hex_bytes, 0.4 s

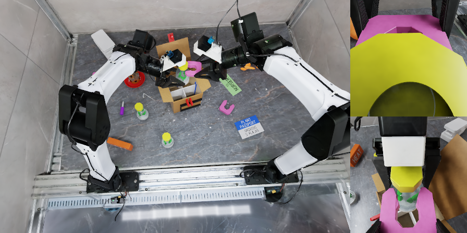R 72 565 376, -82 57 7, 9 1 100, 53. L 14 625 379, 88 47 -8, -8 -1 -100, 50. Camera 804, -1 94 34, 100 2 0

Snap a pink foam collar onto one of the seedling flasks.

8138028167FB80D811DE0800800800800800800EA6
